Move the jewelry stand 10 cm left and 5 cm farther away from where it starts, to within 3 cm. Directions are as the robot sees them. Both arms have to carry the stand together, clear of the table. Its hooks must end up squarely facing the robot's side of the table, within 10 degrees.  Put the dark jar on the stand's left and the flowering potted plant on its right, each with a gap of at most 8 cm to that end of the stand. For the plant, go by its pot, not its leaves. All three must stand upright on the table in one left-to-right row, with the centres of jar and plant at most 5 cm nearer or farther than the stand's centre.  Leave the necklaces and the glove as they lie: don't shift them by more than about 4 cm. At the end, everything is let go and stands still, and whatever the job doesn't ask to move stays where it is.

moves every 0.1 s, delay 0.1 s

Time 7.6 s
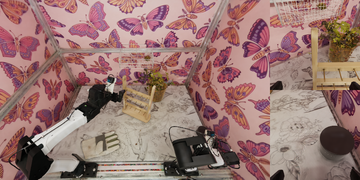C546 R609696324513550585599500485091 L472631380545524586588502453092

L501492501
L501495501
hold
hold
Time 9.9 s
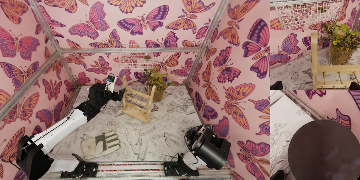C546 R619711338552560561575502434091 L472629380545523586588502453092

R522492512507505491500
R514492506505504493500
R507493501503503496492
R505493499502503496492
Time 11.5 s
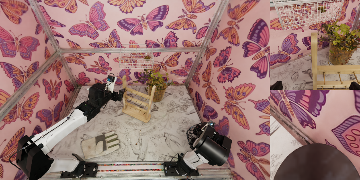C546 R626699342563544563571499430070 L472629380545523586588502453092

R484480494493500508490
R487492493493500508490
R492505493492501508490
R495514494492501508490
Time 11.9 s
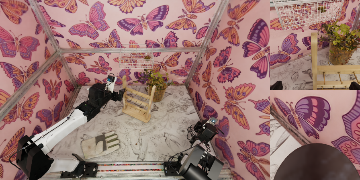C546 R623688342563544564572500430070 L472629380545523586588502453092

R497511497494500506490
R500501500498500502490
R501497502
R502496503
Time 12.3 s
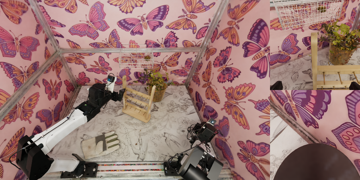C546 R621693340561551561571500430070 L472629380545523586588502453092

R502495503
R501497502
hold
hold
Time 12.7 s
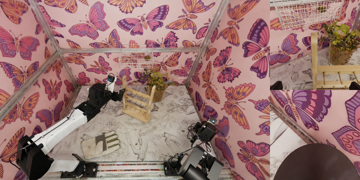C546 R622692341561551561571500430070 L472629380545523586588502453092

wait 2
R485499501500494500490
R470497503500487500490
R463497503500485500490
R456503502498482501490
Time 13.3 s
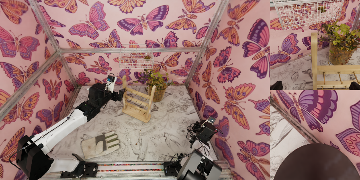C546 R618688342559548566575500433070 L472629380545523586588502453092

R451513500495480503490
R453517499494481504490
R452517498494480504490
R451516499494479503490
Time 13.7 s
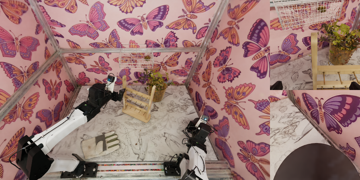C546 R606684344547545576585500448070 L472629380545523586588502453092

R455517498493481503490
R453517498493480503490
R453516498493480503490
R457513498495482502490
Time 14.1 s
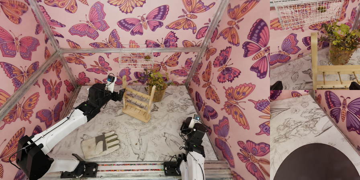C546 R592684345531546583594500466070 L472629380545523586588502453092

R457511497496481501490
R456510497496481501490
R460509497496483501490
R459509497496483500490
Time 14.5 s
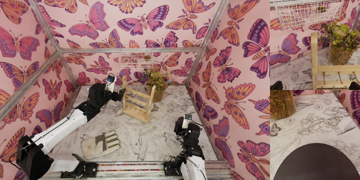C546 R577685346512548587599500486070 L472629380545523586588502453092

R460507497497483500490
R465503497499485500490
R465502498500486500490
R463501498500485500490
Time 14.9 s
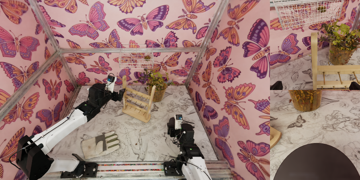C546 R563686345494550586600500507070 L472629380545523586588502453092

R466500499500486500490
R466500499500486500490
R464497501502486501490
R465493502503486501490
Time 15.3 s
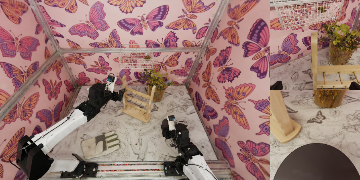C546 R551688344479553582597500526070 L472629380545523586588502453092

R463491503504486502490
R461490504505485502490
R463488504506486503490
R461487506506485503490
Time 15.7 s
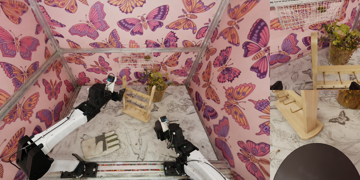C546 R539690342465556575590500543070 L472629380545523586588502453092

R458485507506483504490
R459485508506484504490
R456485508507482505490
R453484509507480505490
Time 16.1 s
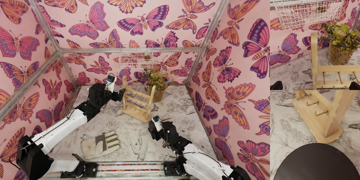C546 R528691342454557568583500555070 L472629380545523586588502453092

R455484509507481505490
R453484511507484505490
R452485511507487505490
R451485512507489505490
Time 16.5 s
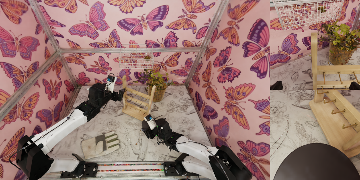C546 R516692344444557560573501568070 L472629380545523586588502453092

R452486515506493505490
R454487518506496505490
R456489519505498505490
R458491521505499504490
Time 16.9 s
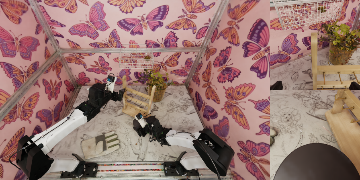C546 R500692347438556555566500575070 L472629380545523586588502453092

R459492522504499504490
R460494523504499504490
R460495523503499504490
R460496522503499503490
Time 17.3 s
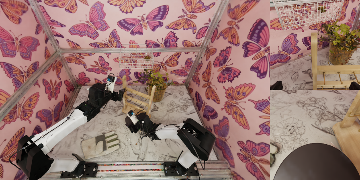C546 R487692354436554554565500576070 L472629380545523586588502453092

R461497521502499503490
R461497521502498502490
R462500522
R463502521501498501490
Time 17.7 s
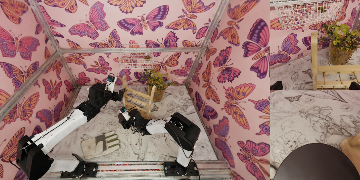C546 R473691361434552554563500578070 L472629380545523586588502453092

R464506520
R465509519499498499490
R466510519499497499490
R466511519
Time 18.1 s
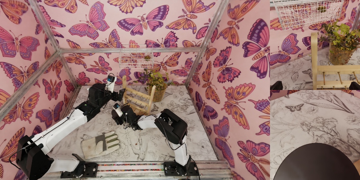C546 R460691368432550554562500579070 L472629380545523586588502453092

R466512520498498498490
R466513519498499498490
R466514519498499498490
R468515520498499497490
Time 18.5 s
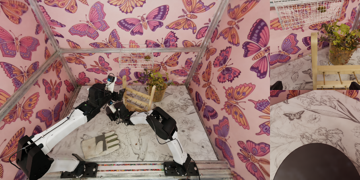C546 R448693376431549553561500579070 L472629380545523586588502453092

R470516521498499497490
R471517522498500497490
R471518523498500497490
R476518519498500496490
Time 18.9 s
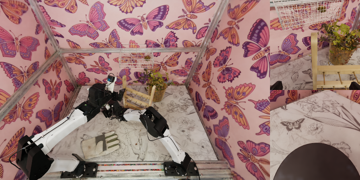C546 R436694384430548553561500579070 L472629380545523586588502453092

R476520518498499496490
R477521517497499496490
R482519513498499496490
R488526509497499496490
